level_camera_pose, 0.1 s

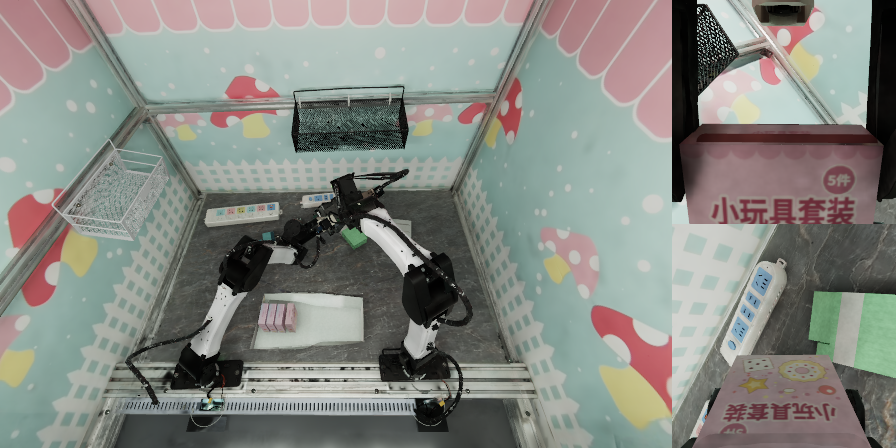R 21 707 595, -6 72 69, 52 61 -60, 65. L 9 740 620, 85 -35 38, 52 62 -59, 65. Camera 922, -2 80 60, 100 2 0
R505677399494572569552561440065 L502685405585465538552562441065

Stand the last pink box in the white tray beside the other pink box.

R506677399495572569553561440061 L502685405585465538552562441084
